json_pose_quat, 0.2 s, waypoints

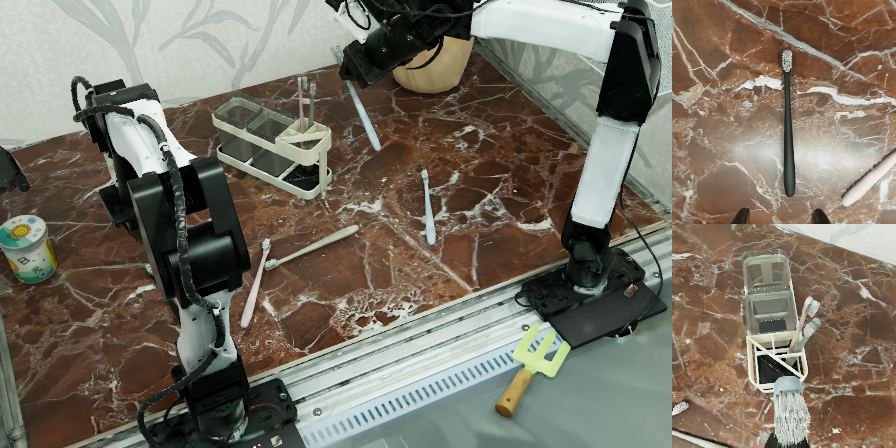R 350 -52 276, 65 28 -70, 40 -92 0, 7. L 254 312 163, 16 2 -99, 12 -99 0, 29. Camera -590 402 968, 65 -30 -70, -42 -91 0
{"right": {"position": [0.350, -0.052, 0.276], "rotation": [0.077, -0.903, -0.190, -0.377], "gripper": 0.007}, "left": {"position": [0.254, 0.312, 0.163], "rotation": [0.006, -0.995, -0.060, -0.079], "gripper": 0.029}}

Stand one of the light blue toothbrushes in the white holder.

{"right": {"position": [0.374, -0.042, 0.279], "rotation": [0.086, -0.880, -0.185, -0.429], "gripper": 0.000}, "left": {"position": [0.260, 0.312, 0.153], "rotation": [0.006, -0.996, -0.061, -0.072], "gripper": 0.030}}
